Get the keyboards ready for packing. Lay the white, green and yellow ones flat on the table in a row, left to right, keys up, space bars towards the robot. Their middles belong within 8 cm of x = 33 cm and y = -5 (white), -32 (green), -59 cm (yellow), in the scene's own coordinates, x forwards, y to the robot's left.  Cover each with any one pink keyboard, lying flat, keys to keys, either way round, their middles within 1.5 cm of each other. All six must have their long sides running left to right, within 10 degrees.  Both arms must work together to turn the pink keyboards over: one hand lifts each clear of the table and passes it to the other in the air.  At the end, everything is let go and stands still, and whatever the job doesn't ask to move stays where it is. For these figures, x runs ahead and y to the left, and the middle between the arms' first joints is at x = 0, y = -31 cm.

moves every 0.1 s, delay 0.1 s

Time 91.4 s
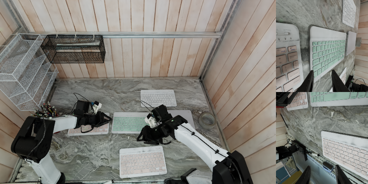C551 R501691329436576497576564500041 L454712370573562530564424501032

L500502500
L500502500
L500502500
L500502500
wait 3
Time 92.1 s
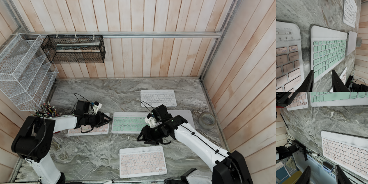C551 R501691329436576497576564500041 L454713369573562530565424502032

hold
R482498501 L486497511506496513538
R464496501 L472494521513492526538
R444502504 L449492536512491546520
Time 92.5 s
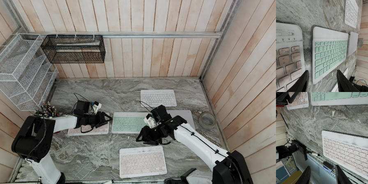C551 R500691328436576497576565501041 L454713370571563530566425502049

R433508512501504500500 L432488546509491560500
R444517517502507501500 L423495548496496561500
R457522519503508501500 L419515537481499558500
R476513520503508502500 L430543511470501544500
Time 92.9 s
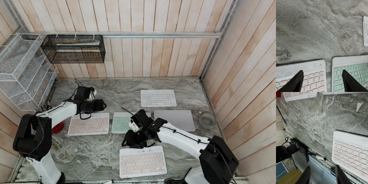C551 R481696325437577491578563504041 L438705392530583547594465501069

R487506517503507502500 L439553490468501533500
R494502512502505501500 L460537475475502520500
R497502508501504500500 L479515479485503512500
R499503506500503499500 L492500485492503507500
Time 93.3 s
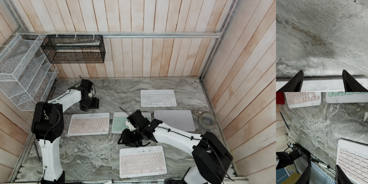C551 R477698328435576496576565502041 L422719396504596526600494507069

R499504505500503499500 L496496491496502504500
R499504504 L497497493497501504500
R499503503 L497499493497500503500
R500502502 L498498495498500503500
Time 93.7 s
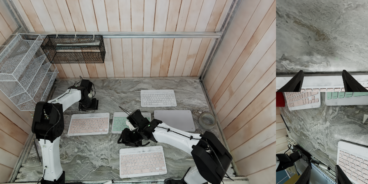C551 R476698329435576497576565501041 L420719394501598521600498505069

L499498497
L500498499
hold
L500498501
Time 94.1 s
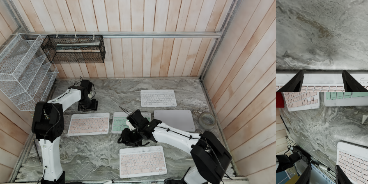C551 R476699329436577498577564500041 L419719392499598519600500505069

L501498501
L501498501
L501498501
L501498501
L501498501
L501498501
L501498501
L501499501
L501499501
hold
L501498501
L501499501
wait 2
L501505501
L501511501
L500514500
L500518498
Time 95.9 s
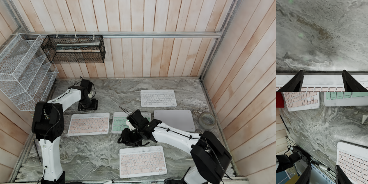C551 R476699329436577498577564500042 L420719394499598521600500505069

L499521493
L499522491
L499522484497500500500
L499520479497500500500
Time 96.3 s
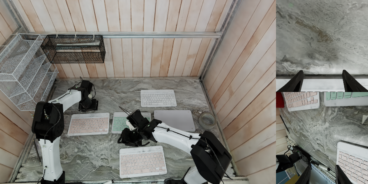C551 R476699329436577498577564500042 L420721394499597522600500505069

L500515471497500500500
L502506469
L502506458
L502508453497501500500
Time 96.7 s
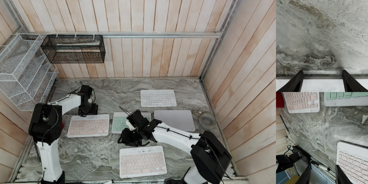C551 R476699329436577498577564501042 L420724387499597522600500504069

L502508451497501500500
L502508451
L502508451
L501508452
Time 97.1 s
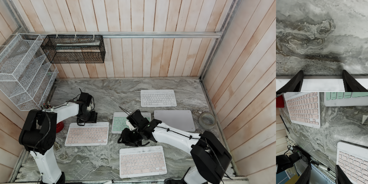C551 R476699329436577498577564501042 L421724373500598522600500502069

L500507465497499500500
L499508472497499501500
L498508475497499501500
L498509477496499501500
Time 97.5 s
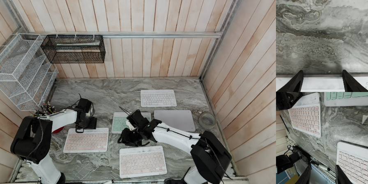C551 R476699329436577498577564501042 L422723364501597524600499501069

L497509480495499501500
L497505493495499501500
L497501501495499501500
L497491505495499501500
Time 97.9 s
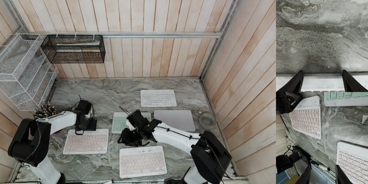C551 R476699329436577498577564501042 L423722363501597524600499501069

L497484507496499501500
L497493499494499501500
L495503491493499501500
L495509488492499501500
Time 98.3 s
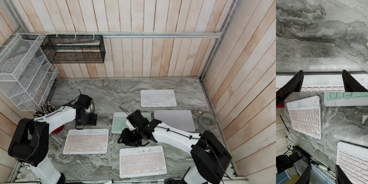C551 R476699329436577498577564501042 L424716367501597526600499501069

L495510489493499501500
L496509492495499501500
L496509494496499501500
L496508495496499501500
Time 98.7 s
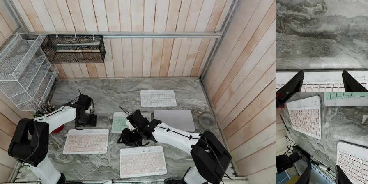C551 R476699329436577498577564501042 L423716366500597523600499501069

L497508496497499500500
L497506497
L499503498
L500502498
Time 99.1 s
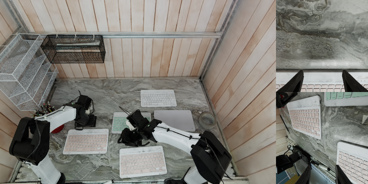C551 R476699329436577498577564501042 L422718365500598521600500502069

L501502498
L501502498
L501502498
hold
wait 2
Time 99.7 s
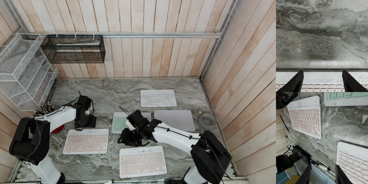C551 R476699329436577498577564501042 L422718364499598520600500502069

L501499501
L500499501
hold
hold
R482506506 L489490491502505500460
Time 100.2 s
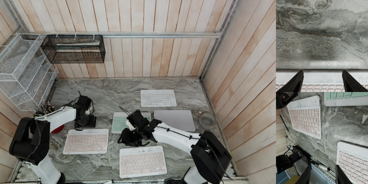C551 R476699329436577498577564501042 L422718364500598520600500502069

R465511513 L478481482505509500460
R449527518 L462471467511517500460
R443538521501500501500 L453462461516524499470
R455541519502501502500 L450470456518530498479
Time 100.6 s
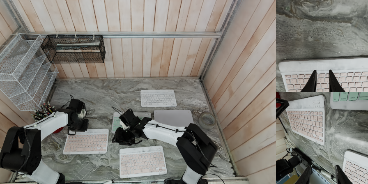C551 R466705332437578494578563501042 L413715356502597524600499496012

R468537516503502503500 L451481455519535498500
R482518511504503503500 L459504458515536498500
R488504509505503504500 L467519462514536497500
R491496506504502503500 L482527476511532497500
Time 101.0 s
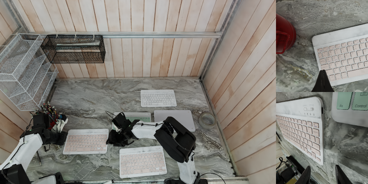C551 R458717335438578493578562500042 L393711340510592538597499477000

R494497505503502502500 L491527489511527498500
R496499503502502501500 L500513503510521500500
R497499503 L502502509510515500500
R497500502 L501494511508509501500
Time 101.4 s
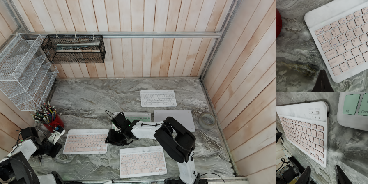C551 R456717337436577495577564501042 L389721333521590538591496459000

L502494508506506500500
L502496506504504499500
L503496505503503499500
R501501499 L502496504503502499500
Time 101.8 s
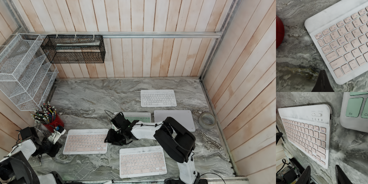C551 R455716337436576497576565501042 L389720334522589541589499454000

R501501499 L501497503
R501502499 L500497502
R501501499 L499498502
R501501499 L499499501
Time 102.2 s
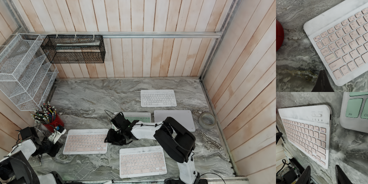C551 R455716337436576497576564501042 L390719335524588542588499452000

R501502499 L498499501
R501502499 L498499501
R501501499
R501501499
R501501499
R501501499
R501501499
R501501499
R501501499
R501501499
R501501499
R501501499
R501501499
hold
R498506498 L498506501
R495512497500501499500 L495512502
R495515497 L496515501
R495514499 L499515499
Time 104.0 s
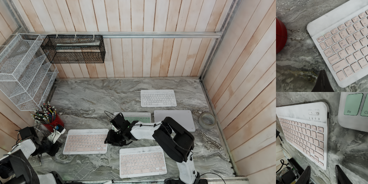C551 R455718336436577496577564501042 L388720336523587543588500453000

R500511501 L502513498
R504510502502502502500 L504514495
R507515500 L506514493498501498500
R510520498 L507512492497501498500
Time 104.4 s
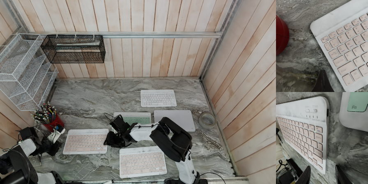C551 R454721335434575496575566502042 L387722337522587544588502453000

R507522497499502497500 L508510492498501498500
R504525497498502495500 L510510491498501498500
R499525497497502494500 L512510490497501498500
R496525496497502493500 L512509490498501498500
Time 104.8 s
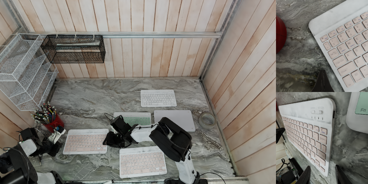C551 R452720336431572498572569504042 L387724337522587544588502453000

R495525495497502491500 L511507492
R495525494497503491500 L511507491
R497525493497503496500 L513507491497500498500
R499525493496503501500 L514507490497500498500
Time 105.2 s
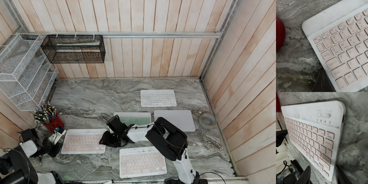C551 R447720337430571498571570504041 L387724337521587545588503453000

R496523492496502505500 L519508487496500497500
R492522491496501508500 L523509485495501496500
R493518491496500508500 L522511484494501495500
R496515491496500507500 L520512484493501494500
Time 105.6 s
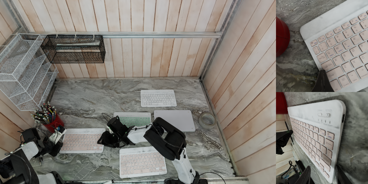C551 R444720337423564499564577502042 L388722338517586548588508454000

R497511492496500506500 L519513483493501493500
R495507493496500506500 L519513482493501493500
R497508493496499503500 L517512484493501493500
R498509493497499501500 L515512485492501493500
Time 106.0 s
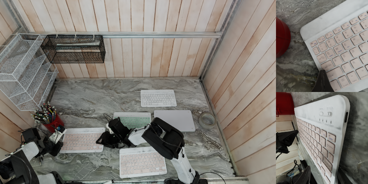C551 R442720337418557500557582501042 L388722338517586549589508455000

R499493493497499505486 L513511486492502493500
R499481494497499508486 L512510487493502493500
R497470495498499511492 L511509488493502494500
R494465498500498512500 L510509488493501494500
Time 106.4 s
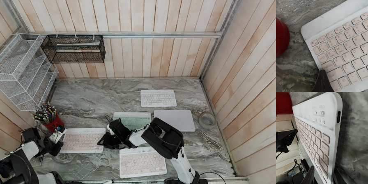C551 R443721336417556498556583498029 L388723338518586548589507454000

R493459500501499515472 L508508488493501495500
R492453503502499518472 L506508489494501496500
R490447505503499520486 L506508489494501496500
R491453506502501518488 L506508489494501496500
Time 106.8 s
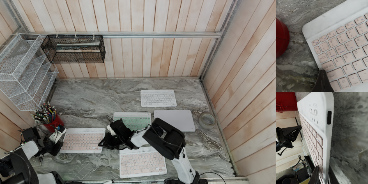C551 R443717334414550496550586498012 L388722338519586548589506454000

R492460506502501515490 L507508489494502496500
R494468506502502511491 L508508489494502496500
R496473506502502508492 L507505489494502496500
R497476506502502506493 L506502489494501495500
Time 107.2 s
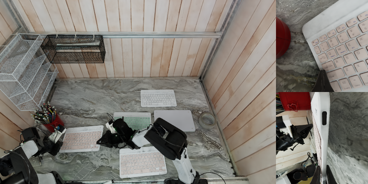C551 R442710334409541495541591498008 L387722339519586548589506454000

R499478505502502505494 L505500489494501495500
R500480505501502504494 L504498490495501496500
R500482505501502503494 L504498493496502497500
R501484505501502503495 L504499495497502497500
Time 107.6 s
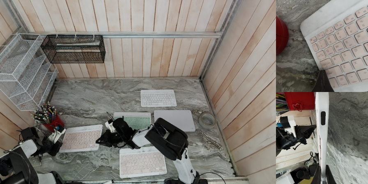C551 R441708334408539495539592499006 L387722337521587545589502454000

R501486506501502503495 L503499496
R501486506501503502495 L502499497
R501486505501502502495 L501500498
R500488504501502502495
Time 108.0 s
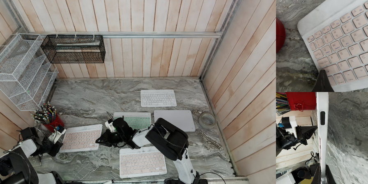C551 R441707334408538495538593499006 L388722336523587543588500453000

R501493503
R501497502
R501498502
R501498502
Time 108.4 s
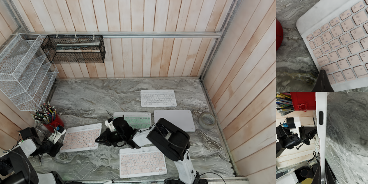C551 R441705335407537495537593499005 L389722336524587542588499452000

R500499502
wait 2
R500493501 L492489501
R500486501 L485478501
R514476510501503503496 L501471505502494496540
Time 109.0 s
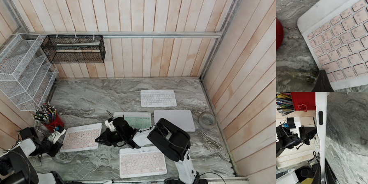C551 R441704335407537496537593499005 L387721336524588542588498453000

R526468519501505507496 L525471505504489490540
R543457531502508512496 L552466506506481480540
R551444539504509517496 L565461508507475471522
R554435539506508522496 L566459510506470465514
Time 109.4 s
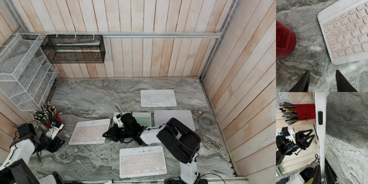C551 R453700343408538506537592491005 L393710339525583550592496461051

R554429538509507525496 L562458512505468461500
R552435535511505525496 L556459514504468458500
R551442533513504524496 L551457517504467457500
R541458525513502521496 L549455520504467455500
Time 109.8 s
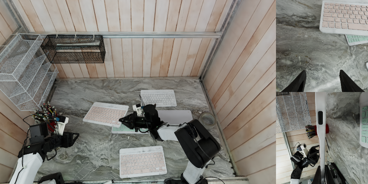C551 R475687359406523524520597485005 L414696341538568563592467480060

R532470517514499518496 L547452523505467454500
R513476505513496513496 L546448527505465449500
R499482496511493509496 L546443530506464445500
R493483492510492506496 L545442532507463441500
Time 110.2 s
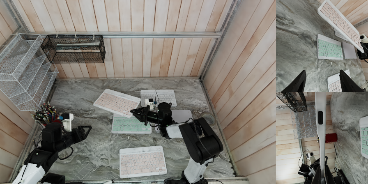C551 R487683367406509534506599488005 L435684344549549572573432497060

R493484493510493505496 L542441533507462438500
R493487494509493504496 L529451530507464443500
R494489495508494503496 L517456526508466448500
R494490496507495503496 L500462519508473462500
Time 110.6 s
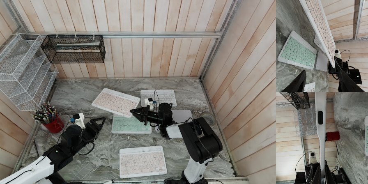C551 R487681366405506531503600491005 L454677349548530582535407513060

R495490498507497502496 L490464513509480472500
R496491500506498502496 L487470507508487482500
R498492501504499501496 L490479504507491488500
R499495502503500501496 L493485501505494492500
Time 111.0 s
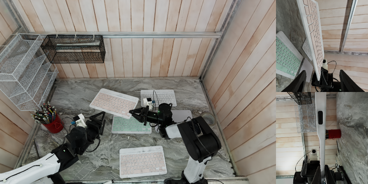C551 R486679365404503527502600495005 L454671353539518590512402514060

R500497503 L494487500505495493500
R500499502 L495490499504496495500
R500501502 L497493499503498497500
R500501501 L498496500
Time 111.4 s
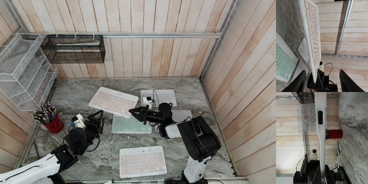C551 R485678365404501527501600497005 L453669354536513592506401512060

R500502501
hold
L501502500
L501502500
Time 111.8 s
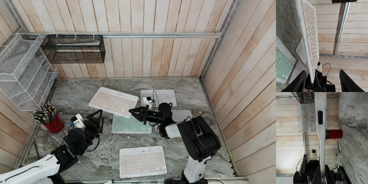C551 R485678365404501527501600497005 L453667354535511593504401510060

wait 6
L503514504505500498500
L505527508510499494500
L506530513510499494500
L507518516509499494500
L508482521513499490500
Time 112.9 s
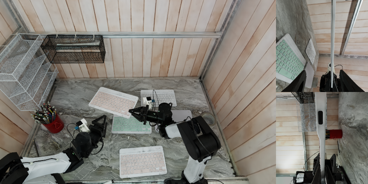C551 R485678365404501527501600497005 L454685356534515593509401512060

L509467525513500489500
L510471525510500491500
L508477518507501494500
L507485514505501496500
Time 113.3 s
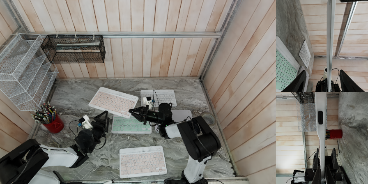C551 R485678365404501527501600497005 L456681362534505594502400505060

L506490513503501497500
L507491515503501498500
L506492514503501498500
L506492513503500498500
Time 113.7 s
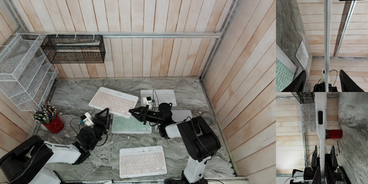C551 R485678365404501527501600497005 L458680366534503594501400503060

L505492511
L505492511502500498470
L504491511502500498470
L503493510502500499460
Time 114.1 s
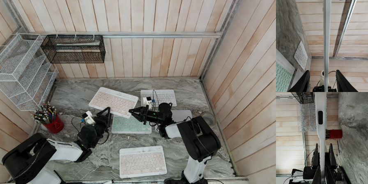C551 R485678365404502527501600497005 L459680368534503594500400503047

L503495507501501499469
L502496505501501499483
L502497505
L503497504
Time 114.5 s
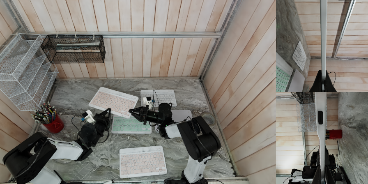C551 R485678365404502527501600497005 L459679369534502594499400502005

L503497504
L502497504
L502497503
L501497502
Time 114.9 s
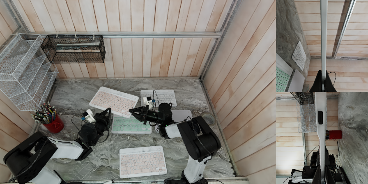C551 R486678366404502528501600497005 L459679370535502594499400502005

L501497501
L501497501
L500497501
L500497500
L500498500
L500498500
L500498500
L500498500
L500498500
R499500498499499500520
R499500498499499500520
R500501499499500500516
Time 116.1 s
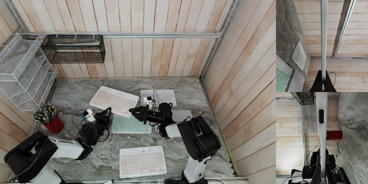C551 R486678366404501528501600498008 L459679370535501594500400502005

R503501503
R505501505
R504501504
R517501499
R529501494
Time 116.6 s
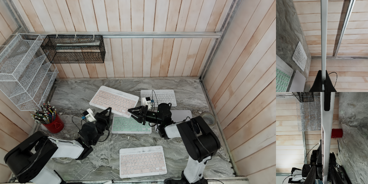C551 R485678364403501526501600497024 L460679370535502594501400501005

R544500487500501499506
R549497481501499500506
R543499492502498496516 L504494498503498512497
R535504504502497491513 L508489497506497525497
